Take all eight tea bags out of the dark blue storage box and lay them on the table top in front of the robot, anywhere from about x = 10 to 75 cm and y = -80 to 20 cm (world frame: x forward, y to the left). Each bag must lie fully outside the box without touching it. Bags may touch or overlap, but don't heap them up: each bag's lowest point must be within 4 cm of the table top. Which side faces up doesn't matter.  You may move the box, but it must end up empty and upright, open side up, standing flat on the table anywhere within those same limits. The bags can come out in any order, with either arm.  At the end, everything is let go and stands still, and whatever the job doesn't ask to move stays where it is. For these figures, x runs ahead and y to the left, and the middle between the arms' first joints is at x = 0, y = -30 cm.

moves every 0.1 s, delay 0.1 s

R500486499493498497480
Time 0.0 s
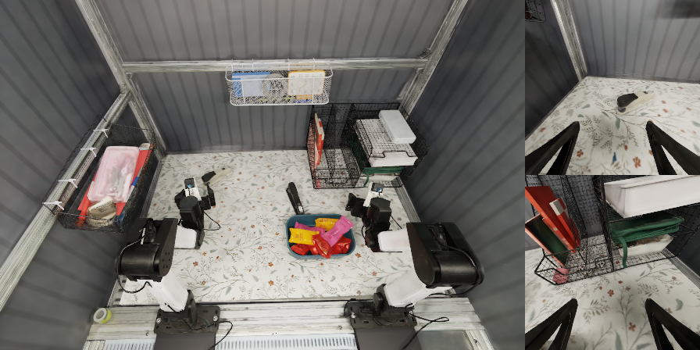C552 R595699379514539591598511481088 L428692384477521595597504523089

R499472499487496494480
R493458494483493492489
R487455488480492491500
R478482471473490491500
R471506459467489490500
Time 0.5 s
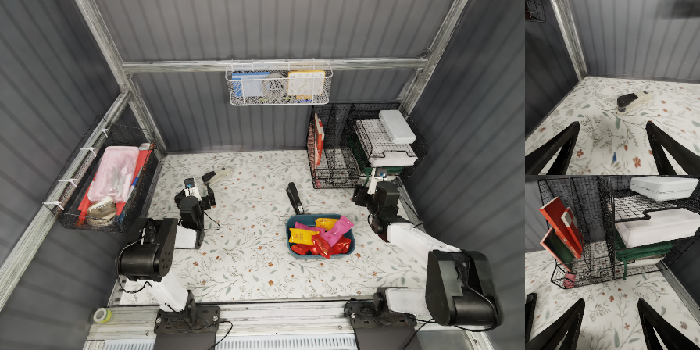C552 R593682380512545588599503485068 L428692384477521595597504523089

R479518463472492492500
R482516463475493492500
R481509463478493491500
R483499472485494493500
R481495472486493494500
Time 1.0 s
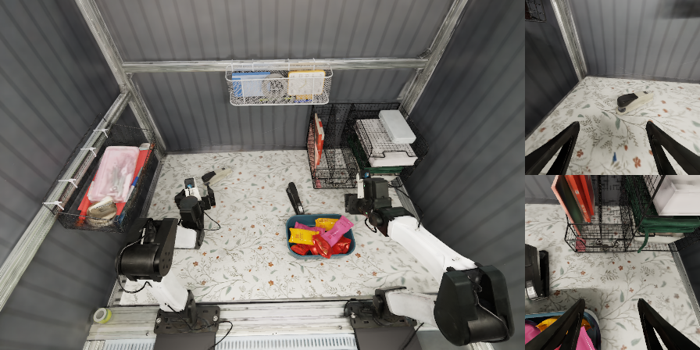C552 R582687368506571570600493499068 L428692384477521595597504523089

R481496469484493494500
R484496475487494495500
R481498472486493495500
R481502469483493495500
R484501474486494496500
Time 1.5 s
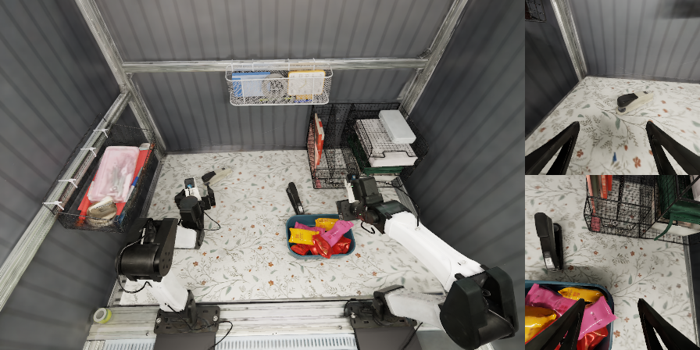C552 R573687359503582558599488512068 L428692384477521595597504523089

R482503473485494496500
R481506468483493496500
R482504474486493497500
R481504472485492498500
R480505470483492499500
